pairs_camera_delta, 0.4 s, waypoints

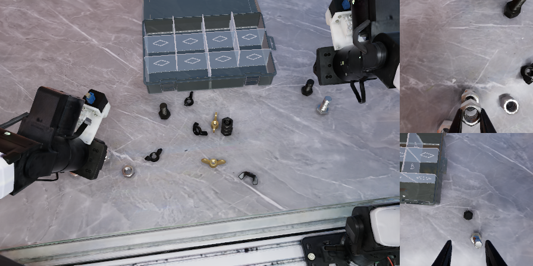R 251 -130 727, -8 -10 99, 99 -12 6, 40. L -203 38 728, 19 3 98, 92 34 -19, 23. Camera 706, 0 -49 -87

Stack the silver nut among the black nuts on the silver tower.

R: position x=+0 y=+0 z=+0 rotation rx=+0.1 ry=+0.1 rz=+0.0 grip=+1 | L: position x=+1 y=-4 z=+2 rotation rx=+1.5 ry=+0.0 rz=-0.6 grip=-4
